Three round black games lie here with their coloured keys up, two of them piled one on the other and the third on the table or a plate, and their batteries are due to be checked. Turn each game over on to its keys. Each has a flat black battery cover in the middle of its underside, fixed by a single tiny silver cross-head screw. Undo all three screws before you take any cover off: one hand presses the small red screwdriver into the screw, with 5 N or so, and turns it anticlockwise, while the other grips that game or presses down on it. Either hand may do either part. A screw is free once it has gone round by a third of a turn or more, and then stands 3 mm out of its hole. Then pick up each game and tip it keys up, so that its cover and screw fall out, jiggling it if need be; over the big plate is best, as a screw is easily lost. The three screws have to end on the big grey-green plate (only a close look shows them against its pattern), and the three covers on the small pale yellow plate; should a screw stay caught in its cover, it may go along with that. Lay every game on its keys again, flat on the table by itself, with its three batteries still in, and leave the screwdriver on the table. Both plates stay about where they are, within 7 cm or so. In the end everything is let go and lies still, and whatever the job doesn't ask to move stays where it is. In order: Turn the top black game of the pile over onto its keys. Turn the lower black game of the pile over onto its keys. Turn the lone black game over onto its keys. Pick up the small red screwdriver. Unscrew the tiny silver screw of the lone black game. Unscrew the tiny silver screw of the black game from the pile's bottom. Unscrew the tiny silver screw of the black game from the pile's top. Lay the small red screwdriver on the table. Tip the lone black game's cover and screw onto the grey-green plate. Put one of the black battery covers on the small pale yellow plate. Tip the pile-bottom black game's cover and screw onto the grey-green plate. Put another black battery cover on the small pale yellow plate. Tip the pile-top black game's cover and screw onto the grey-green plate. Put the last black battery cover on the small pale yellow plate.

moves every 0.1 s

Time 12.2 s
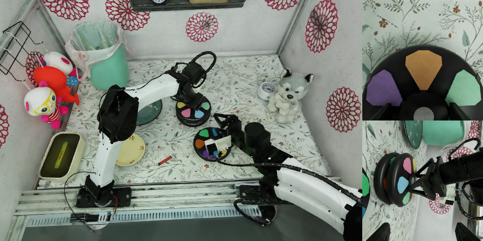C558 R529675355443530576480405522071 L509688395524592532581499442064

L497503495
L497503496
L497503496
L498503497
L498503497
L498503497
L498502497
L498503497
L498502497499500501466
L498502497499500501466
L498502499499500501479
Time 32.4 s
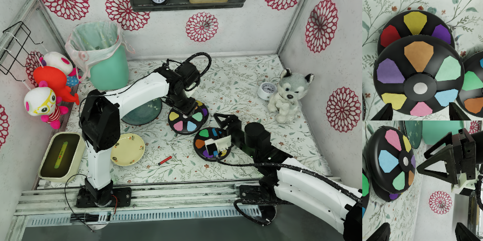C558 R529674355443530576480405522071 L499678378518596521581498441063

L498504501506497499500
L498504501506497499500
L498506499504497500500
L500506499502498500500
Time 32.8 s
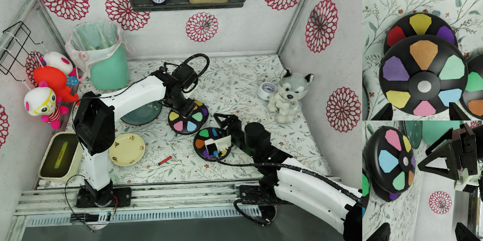C558 R529674355443530576480405522071 L498678378519595527582500442063

L502506500
L501507499
L501508498
L500508498
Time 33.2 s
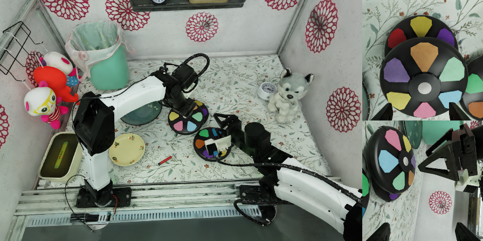C558 R529674355443530576480405522071 L498678378519594528582501443063

L500507498
L501504499
L501502500
hold
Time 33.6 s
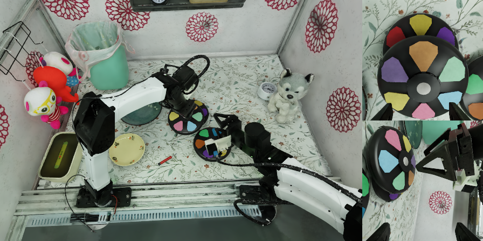C558 R529674355443530576480405522071 L498679378519594528582500443063

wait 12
L500510498499500501500
L499518496498500502500
L500518496
L500519497
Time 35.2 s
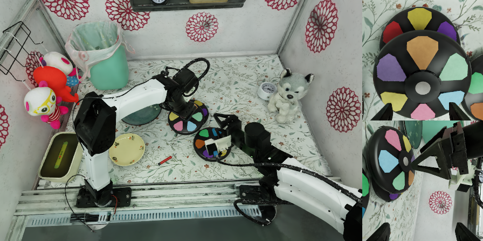C558 R529674355443530576480405522071 L498681377518595527582501443063

L502518499498499501500
L501519500
L502519501
L501515501
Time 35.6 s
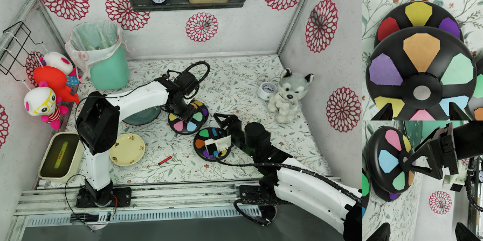C558 R529674355443530576480405522071 L498685377517595526582501443063

L501513501
L502513501
L501513501
L501514501
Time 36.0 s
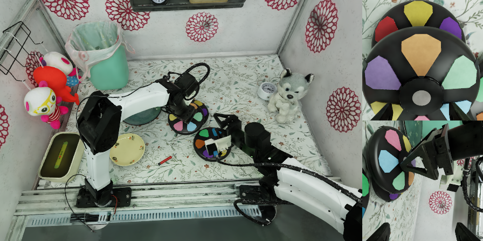C558 R529674355443530576480405522071 L498687377517595526582501443063

L501515501
L501514501
L500512500
L500509500
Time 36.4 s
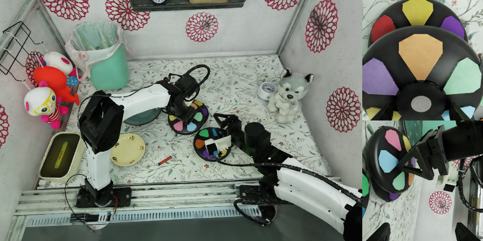C558 R529674355443530576480405522071 L499689377517595526582501443063

L499507500
L499507500
L499507499
L499506499
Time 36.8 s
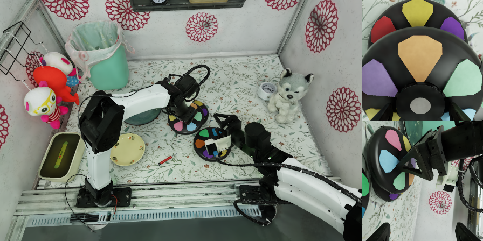C558 R529674355443530576480405522071 L499689378518595526582501443063

L499506499
L498505498
L498505498
L497504497
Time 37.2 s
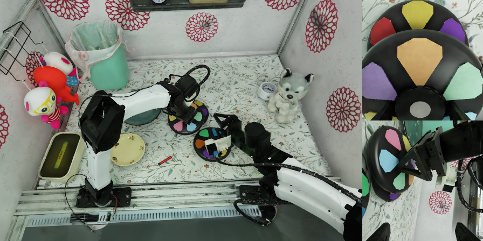C558 R529674355443530576480405522071 L499690378518595527583501444063

L498503497
L498504497499500501466
L498504497499500501466
L498504497498500501479
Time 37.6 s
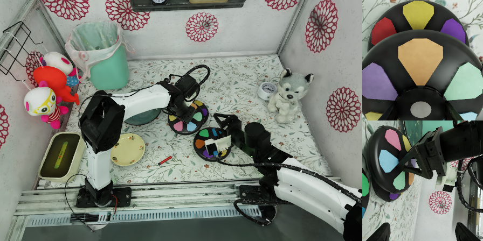C558 R529674355443530576480405522071 L499690378518595527583501444052

L498504497498500501479
L498504497498500501479
L498504496
L498504497
L498504497
L498504497
L498503497
L498503497
L498503497
L498503497
L499503498
L499499498
L499494498
L499491498
L498487498
L499481499
L501476500
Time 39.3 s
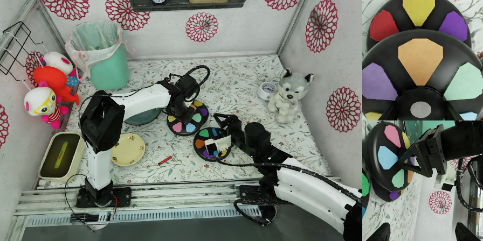C558 R529674355443530576480405522071 L498690376515596524583501444052

L503468502
L506460505503501497490
L508454508505501495490
L510451510507501494490
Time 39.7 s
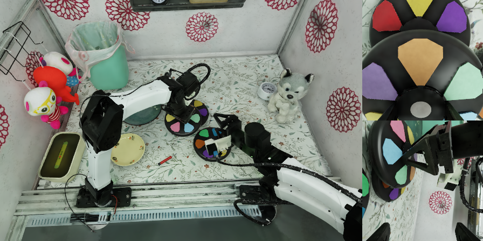C558 R529674355443530576480405522071 L497686375511597519583502444052

L510458510507501494490
L509465509507501494490
L509469510507501494490
L510471510508501494490
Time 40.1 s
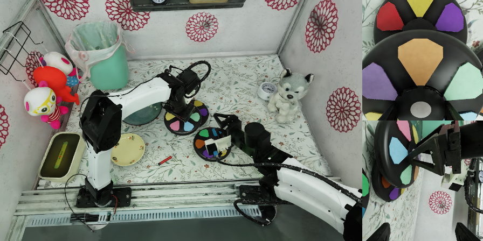C558 R529674355443530576480405522071 L496684374510598518583502444052

L511470511508501493490
L512470512509501493490
L510473512508501493490
L507479508506501495490
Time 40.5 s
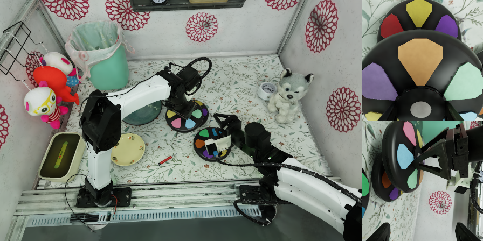C558 R529674355443530576480405522071 L498680376513597521583501444052

L504483505505500496490
L503486504504501497490
L502491503503500498490
L501496503
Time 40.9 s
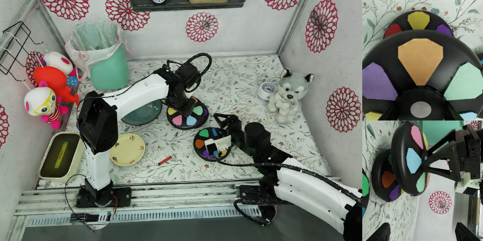C558 R529674355443530576480405522071 L499677377516596524583500444052

hold
hold
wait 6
R500500500502499498500 L503500500498501499490
R500499500503498496500 L507499500496502498490
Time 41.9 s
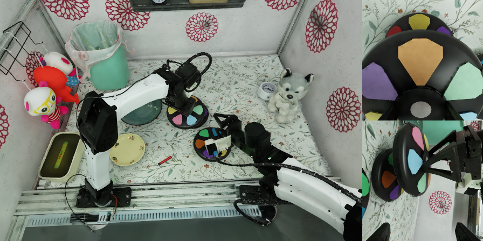C558 R529674355443530576480405522071 L499676377516595525583501444052

R501499500505498493500 L513498499493503495490
R501499500507497491500 L518501497489505494490
R501498500507497492500 L518508495485505494490
R501498500506498493500 L515512493484505495490
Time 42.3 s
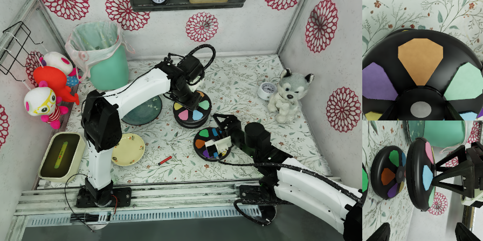C558 R529675355443529577473405516071 L506671380526594522580492440052

R501498500504498495500 L511513492484504496490
R501499500503499496500 L508511491486504497490
R501499500502499497500 L508510492487504497490
L507510492487504497490
